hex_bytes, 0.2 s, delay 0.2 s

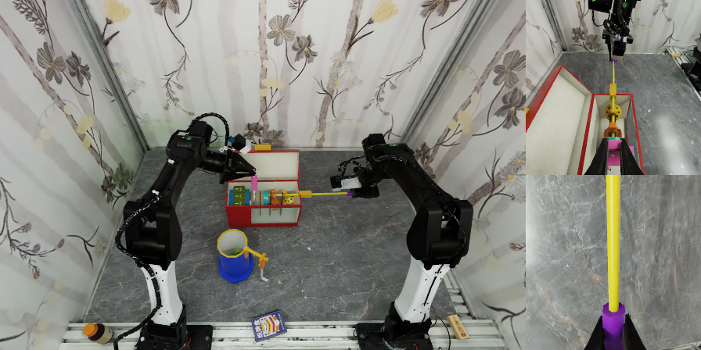R 328 756 541, -12 98 16, -4 -17 98, 16. L -28 629 528, 92 39 3, 4 -1 -100, 12. Camera 891, 1 77 63, 100 -1 0

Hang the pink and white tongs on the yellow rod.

800800800800800800FE67A27FC822800800800FFF
